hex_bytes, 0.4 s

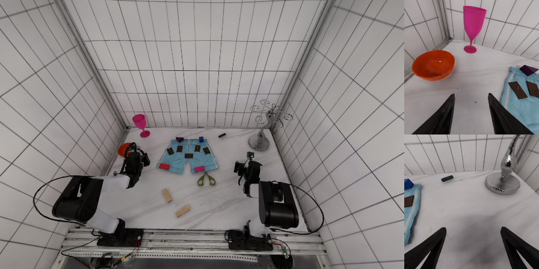R 253 813 502, 7 45 89, 100 3 -9, 93. L -374 786 540, -19 45 87, 95 -13 28, 54. Camera 880, 0 74 67, 100 1 0

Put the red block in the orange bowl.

80080080080080080000073F949776A035FC5CA6A7
